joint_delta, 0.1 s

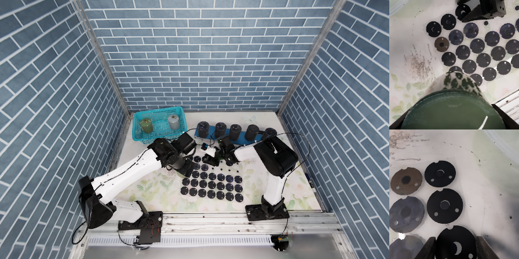R joints 29 106 45 11 -27 -30, 314 -39 18, 25 67 -69, 93 -36 -1, 44. L joints -53 77 74 -69 -5 -17, 182 92 202, 25 -17 -95, -58 -81 -1, 78. Camera -154 53 883, 63 -3 -78, -6 -100 -1

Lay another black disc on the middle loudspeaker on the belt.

R493426515449494494494 L500500500500500500489
